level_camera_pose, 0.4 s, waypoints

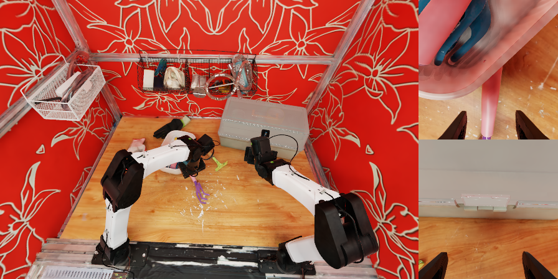R 221 661 484, 19 62 76, 97 -1 -23, 80. L -86 738 434, -12 97 21, 86 0 50, 52. Camera 794, 0 76 65, 100 1 0
R555665371519562576597499477080 L478685359488597521586500550052

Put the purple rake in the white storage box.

R557665376519561577597499476081 L478685358485596522586502551052
